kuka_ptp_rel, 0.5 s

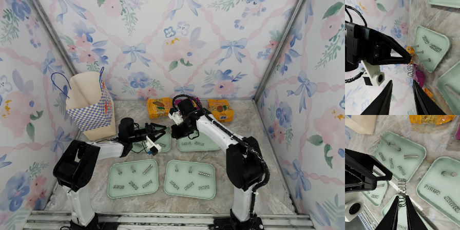R joints 26 109 91 -48 -20 3, 384 -54 142, 20 48 -85, 49 -80 -34, 16. L joints -22 113 59 42 50 104, 406 0 156, 29 -95 -14, 2 15 -99, 41. Camera -103 -56 878, 64 1 -76, -3 -100 -3

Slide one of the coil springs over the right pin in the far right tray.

R: PTP_REL {A1 -0.06, A2 -0.20, A3 -0.33, A4 0.30, A5 0.10, A6 -0.18}
R: GRIP(0.0)
L: PTP_REL {A1 -1.67, A2 2.28, A3 3.17, A4 -0.17, A5 -1.42, A6 -0.51}
L: GRIP(41.8)
